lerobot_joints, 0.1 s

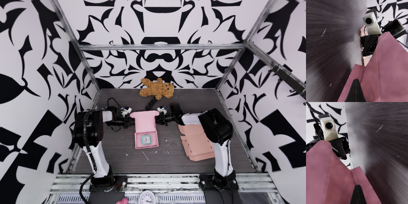R joints 28 126 70 17 -62 59, 357 53 69, -9 95 -30, -6 -31 -95, 0. L joints 5 117 63 -32 74 5, 350 171 75, 9 -96 -28, -11 -28 95, 0. Camera -48 65 802, 62 -1 -78, -1 -100 0
{"right_j1.pos": 28.3, "right_j2.pos": 126.0, "right_j3.pos": 70.0, "right_j4.pos": 17.4, "right_j5.pos": -61.9, "right_j6.pos": 59.0, "right_grip.pos": 0, "left_j1.pos": 4.6, "left_j2.pos": 116.6, "left_j3.pos": 62.5, "left_j4.pos": -31.8, "left_j5.pos": 74.2, "left_j6.pos": 4.8, "left_grip.pos": 0}

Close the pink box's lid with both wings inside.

{"right_j1.pos": 28.3, "right_j2.pos": 125.4, "right_j3.pos": 70.0, "right_j4.pos": 17.1, "right_j5.pos": -62.0, "right_j6.pos": 58.7, "right_grip.pos": 0, "left_j1.pos": 4.7, "left_j2.pos": 116.3, "left_j3.pos": 62.4, "left_j4.pos": -32.8, "left_j5.pos": 74.8, "left_j6.pos": 5.1, "left_grip.pos": 0}
